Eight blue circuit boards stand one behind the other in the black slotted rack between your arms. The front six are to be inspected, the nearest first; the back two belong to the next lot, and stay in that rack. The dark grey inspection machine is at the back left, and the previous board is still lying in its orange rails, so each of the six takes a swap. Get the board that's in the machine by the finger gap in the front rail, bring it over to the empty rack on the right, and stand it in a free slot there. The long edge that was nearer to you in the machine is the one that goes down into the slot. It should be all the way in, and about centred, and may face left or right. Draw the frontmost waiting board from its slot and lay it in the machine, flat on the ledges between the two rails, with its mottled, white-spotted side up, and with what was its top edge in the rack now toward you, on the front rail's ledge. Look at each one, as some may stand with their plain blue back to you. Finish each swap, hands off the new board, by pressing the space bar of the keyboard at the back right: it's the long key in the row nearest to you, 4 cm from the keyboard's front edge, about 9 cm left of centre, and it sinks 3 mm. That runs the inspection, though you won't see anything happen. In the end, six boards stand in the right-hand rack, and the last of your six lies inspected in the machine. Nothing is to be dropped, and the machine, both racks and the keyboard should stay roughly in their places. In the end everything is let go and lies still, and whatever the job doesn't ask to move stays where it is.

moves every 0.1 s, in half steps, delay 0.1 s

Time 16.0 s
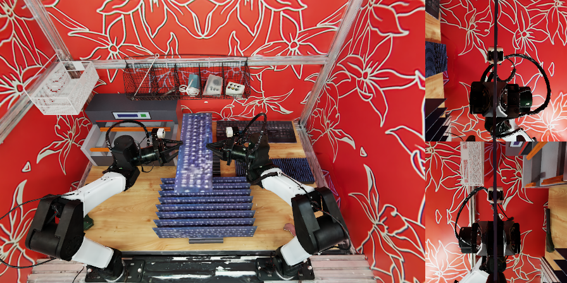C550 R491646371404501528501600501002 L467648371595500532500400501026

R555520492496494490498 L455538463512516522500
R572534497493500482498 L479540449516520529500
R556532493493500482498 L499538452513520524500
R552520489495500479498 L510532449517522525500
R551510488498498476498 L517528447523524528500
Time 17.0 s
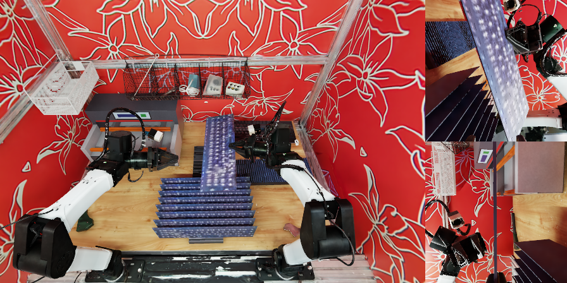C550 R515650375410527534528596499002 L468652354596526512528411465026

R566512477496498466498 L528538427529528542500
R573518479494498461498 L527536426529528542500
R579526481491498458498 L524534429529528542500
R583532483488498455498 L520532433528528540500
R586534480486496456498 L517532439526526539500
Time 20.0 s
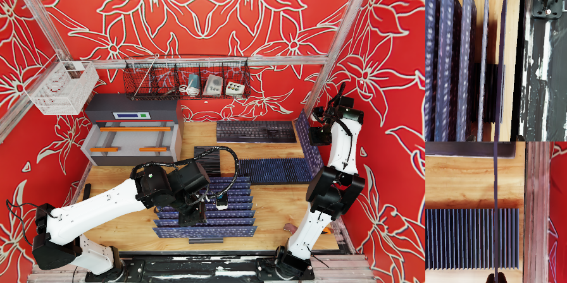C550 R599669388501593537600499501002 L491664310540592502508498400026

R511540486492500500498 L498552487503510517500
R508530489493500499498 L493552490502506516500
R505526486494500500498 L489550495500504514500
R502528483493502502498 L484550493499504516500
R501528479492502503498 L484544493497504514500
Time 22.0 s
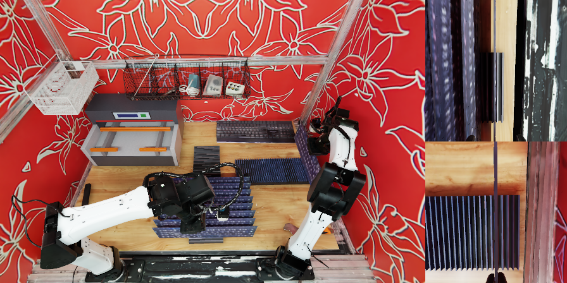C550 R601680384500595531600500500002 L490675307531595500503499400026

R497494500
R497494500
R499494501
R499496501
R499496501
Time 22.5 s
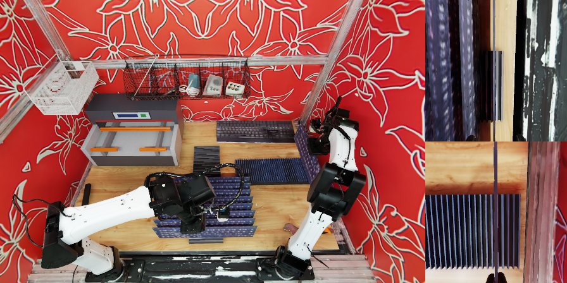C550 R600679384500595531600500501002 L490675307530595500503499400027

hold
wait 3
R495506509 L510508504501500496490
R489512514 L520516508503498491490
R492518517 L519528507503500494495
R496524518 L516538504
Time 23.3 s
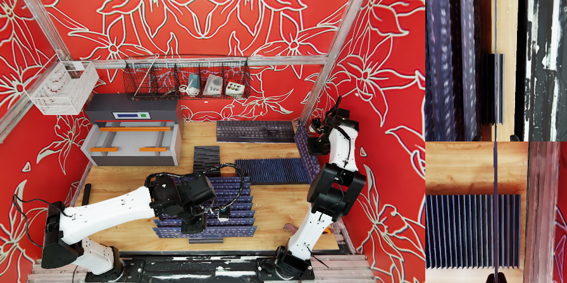C550 R600680384500595531600500501002 L491678308532595500503499400017

R498522517 L511538503
R496518516 L507534501
R497516514 L506528503
R497514514 L504522501
R496514513 L504518501
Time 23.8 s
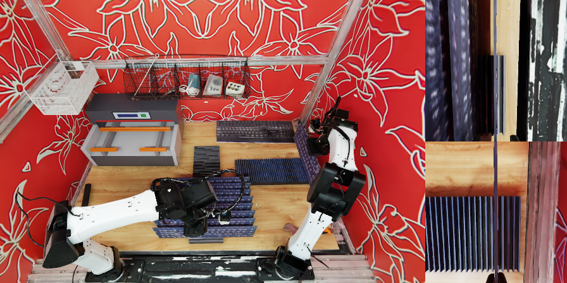C550 R600680385500595532600500501002 L491684308531595500503499400017

R496516513 L501518501500498497500
R497516511 L500518500
R499516507 L500514500
R501516504 L500510500
R501514501
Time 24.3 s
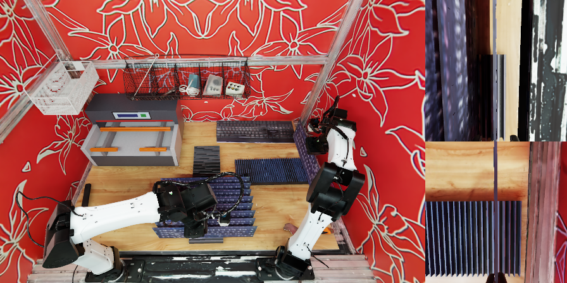C550 R600681386500594533600500501002 L491687307531595500503499400017

R500510500
hold
hold
hold
L500496500
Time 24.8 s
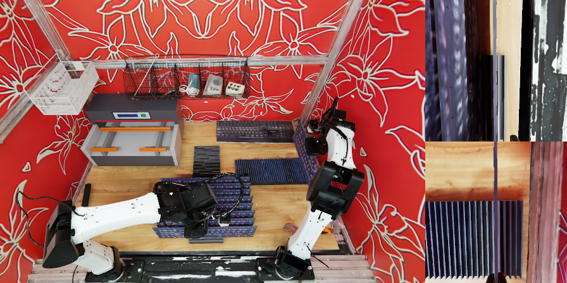C550 R600682387500595532600500501002 L491688307531595500503499400017

L500494500
L500494500
L500494500
L500496500
hold
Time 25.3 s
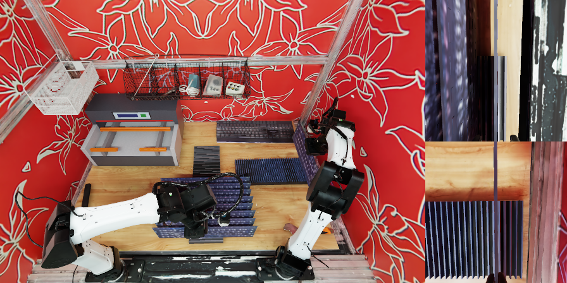C550 R600683387500595532600500501002 L491687307532595500503499400017

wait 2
R501506501
R503514503
R503520503
R504522504
R504514504
R503512506
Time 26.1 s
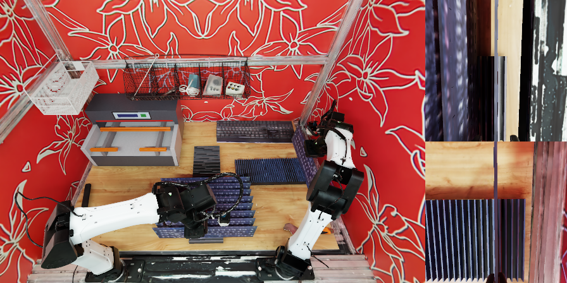C550 R600686386499595531600500501002 L491687307532595500503499400017

R503512506
R501512504
R503510503
R503516503
R501520501
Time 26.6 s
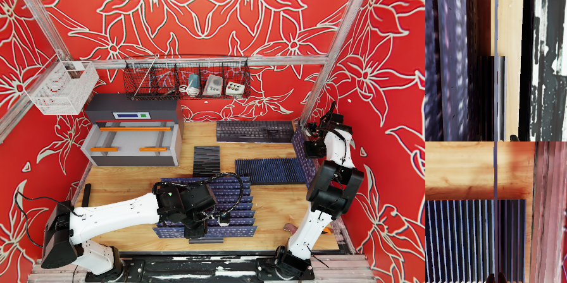C550 R600687386500595531600500500002 L491687307532595500503499400017

R501520504
R501520504
R501522504
R501522504
R503520503
R503520503
R503520503
R503520503
R503520503499500501514 L500500500500500503482
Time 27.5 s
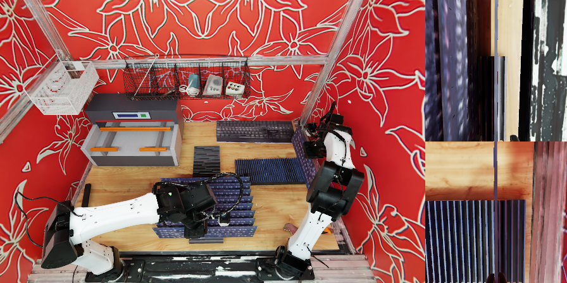C550 R600687386500595532600500500002 L491687307532595500503499400017

R503520503499500501514 L500500500501500501482
R498504493494500503511 L499498499
R493484482489500506500
R493456482489500506500 L494490494499500504500
R495434485492500503500 L487482493499500507500
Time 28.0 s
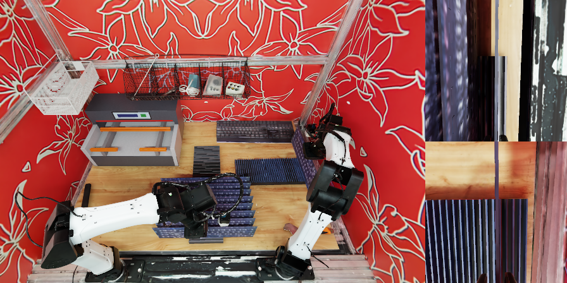C550 R600687386499595530600501500015 L491687307532595501503500400002

R485424516506506500500 L483464492497500509498
R473428540515512495500 L483450492496500507498
R447462546513512498500 L494436492494500500498
R433486547510510498500 L504434493494498494498
R432502542508510500500 L513432493494496492498
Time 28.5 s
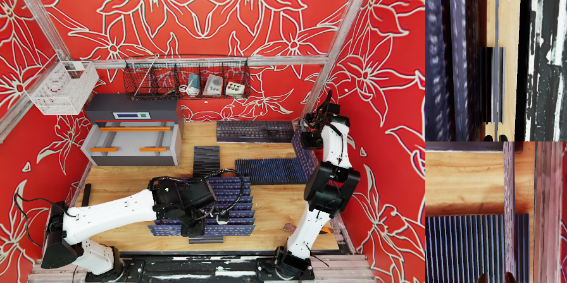C550 R590678394501593537600499499015 L489676307529596501504500400002

R455504529507510498500 L511450491494496492498
R458512526506510497500 L508452489490492485498
R457512531508510497500 L504456484487490479498
R443518537508508497500 L504442484487486471498
R454512531507506498500 L505446486491490472498
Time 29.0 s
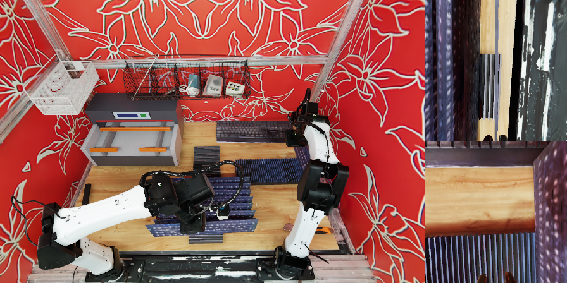C550 R579682399502592539600499497015 L490668306536593500508497400002

R455514535508508500500 L504452490490486471498
R457524536507508498500 L503464494488484472498
R447538538507508498500 L501466496485482469498
R454532531504506499500 L507468498488486472498
R454530533506508500500 L508464500490486471498
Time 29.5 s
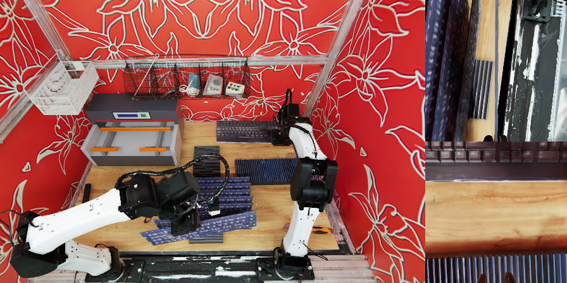C550 R565688406501591542600500498015 L487661303549587500517490402002

R455526538508510497500 L509464503489484468498
R449532542508510497500 L503462503488480466498
R455526532506506497500 L507466504490484471498
R457530531507506498500 L509460508491484469498
R460530533507508498500 L509462511492482468498
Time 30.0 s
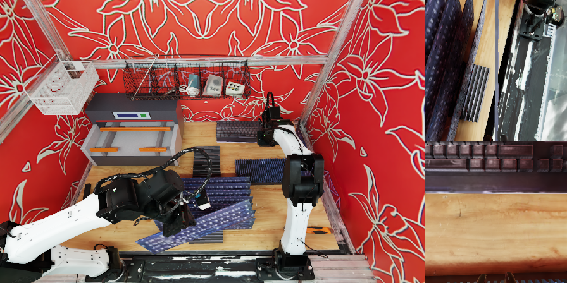C550 R554694412501589545600500497015 L484656303559581502527483405002

R451536539508508497500 L503464514491480466498
R458532532506506497500 L507464513494484469498
R454526536506506497500 L509460517495484468498
R454516545508506497500 L507458521494482466498
R447512555511506497500 L502458524495478465498
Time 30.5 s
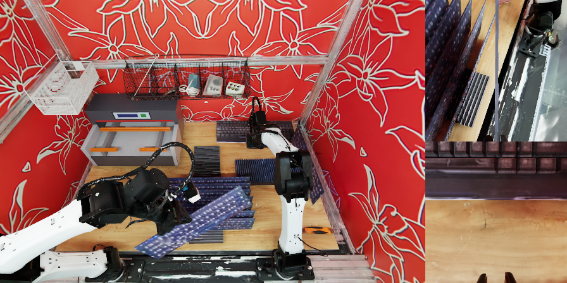C550 R544703416502589545600499497015 L481653305567574507535476410002

R446492568518504498500 L501454525495476465498
R452470576524502501500 L502452524496478463498
R461448584528504502500 L502452530496476463498
R477450570524504501500 L508460527497482469498
R490484551517504500500 L503454531496478463498
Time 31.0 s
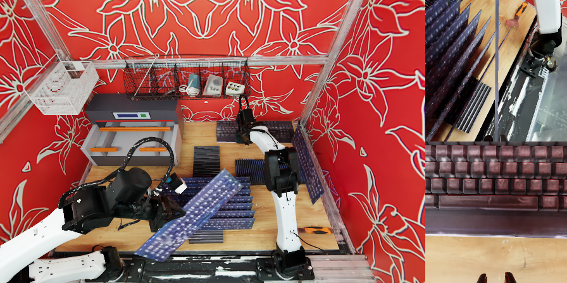C550 R532701429500583555600501499015 L476648309575564517547467418002

R496522533507504498500 L497448538498472459498
R502528521503504497500 L487444546498466453498
R503518517 L484434548498464451498
R505492515506504497500 L483432553499462449498
R503478517508504497500 L481434554499462449498
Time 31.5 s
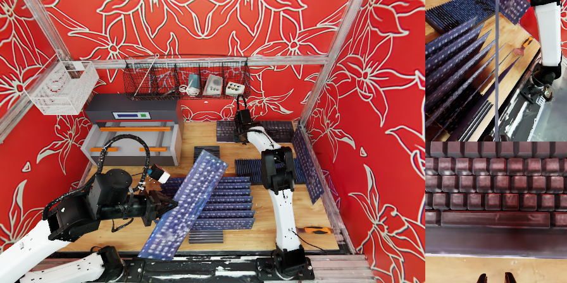C550 R532707430500584554600501499015 L470643315580551532557454431002

R503478517507504498500 L480438556499462449498
R503480514507504498500 L477438558500462450498
R502484513506504500500 L472436561502460449498
R503496506 L469436564505458449498
L463440564506458450498
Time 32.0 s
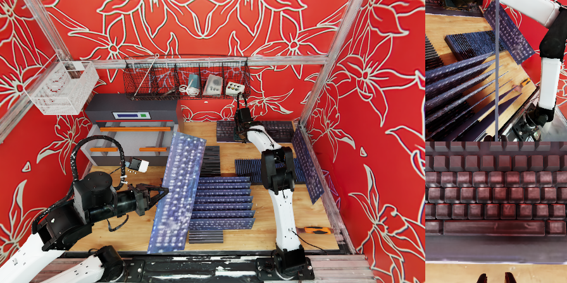C550 R532704432501582557600500497015 L461639325578534552560436453002

L460442564508458452498
L453444569510456452498
R500504497 L449446568512456450498
L445450569513454452498
L442454569515454453498
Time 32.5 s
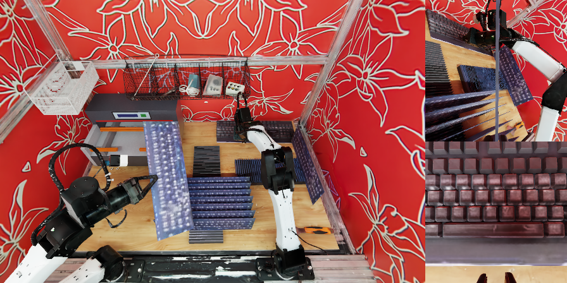C550 R532704432502582557600500497015 L451638335565520573555422472002

L439456572519454454498
L436456572520452456498
L432458573523452456498
L431458572525452457498
L428464575526450458498
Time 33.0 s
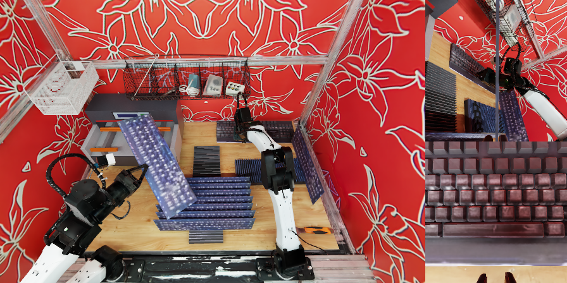C550 R532704432502582557600500497015 L440641347546511588547413486002

L429468574527452460498
L446458553528464468498
L442458549529462467498
L440462551529460467498
L446464542529466470498
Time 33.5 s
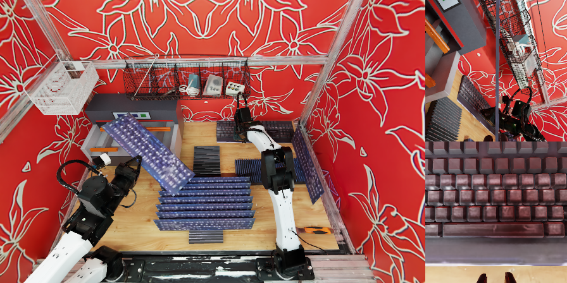C550 R532704432502582557600500497015 L431647359523505597536407496002

L440472545528464471498
L436480547528462471498
L441472538529466473498
L441476541528466471498
L439476544529466470498
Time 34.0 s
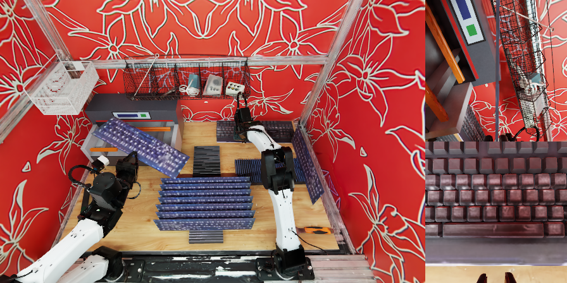C550 R532704432502582557600500497015 L422654368503503600525403502002

L443476542528468471498
L444484546525470474498
L447482552524474475498
L446482562524474475498
L456464549525480480498
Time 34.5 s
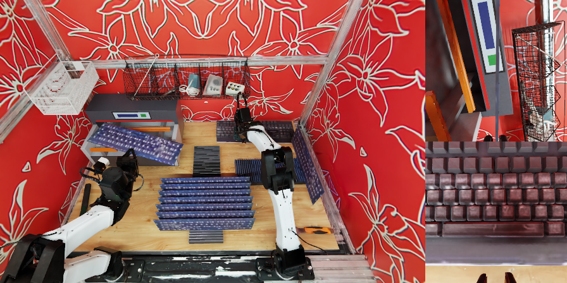C550 R532704432502582557600500497015 L413664379486507599514401509002

L460452553529482481498
L459450560531484482498
L452464576528482482498
L460468559524486487498
L460472553524488487498
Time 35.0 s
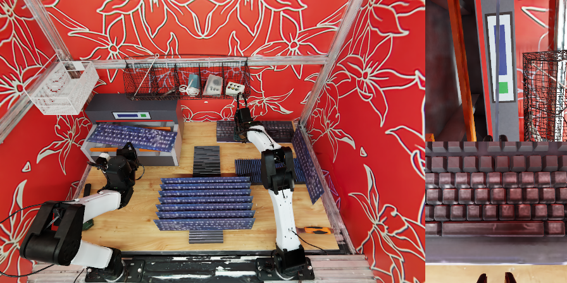C550 R532704432502582557600500497015 L406668392476507597504400509002

L464470549527488490498
L461472552525488491498
L467474546524490492498
L474464527524492495498
L481466517524494495498
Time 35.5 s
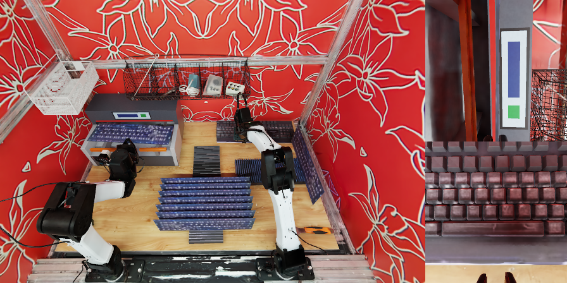C550 R532704432502582557600500497015 L402672399471507596501400508002

L485472510521496498498
L485480510518496498498
L485482510518496498498
L486482509518496498498
L487480507518496498498
